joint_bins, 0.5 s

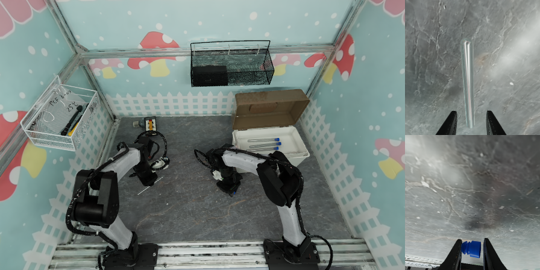R joints 41 121 85 -73 1 -1, 236 -106 29, -25 -24 -94, 66 -75 2, 21. L joints -7 97 62 -56 0 46, 285 271 56, -2 0 -100, -78 -62 1, 34. Camera -108 29 884, 62 0 -78, -1 -100 -1

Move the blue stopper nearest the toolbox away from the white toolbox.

123 120 114 139 109 193 0 128 128 128 128 128 128 92
